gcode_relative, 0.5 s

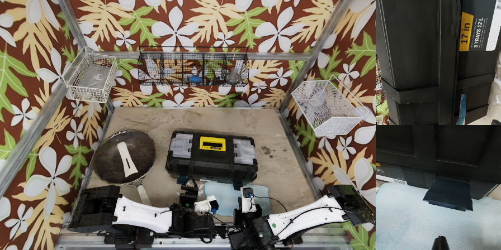R 109 -153 102, 82 9 -56, 10 -99 0, 0. L 157 53 138, 94 -14 -30, -30 3 -95, 95. Camera -116 69 887, 63 0 -78, 0 -100 0

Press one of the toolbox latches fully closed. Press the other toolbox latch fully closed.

T1 G91 G1 X0.2 Y-0.8 Z0.3 A-0.2 B0.0 C0.0 S0.0
T2 G91 G1 X-15.5 Y21.8 Z-26.9 A0.0 B3.6 C3.4 S94.9
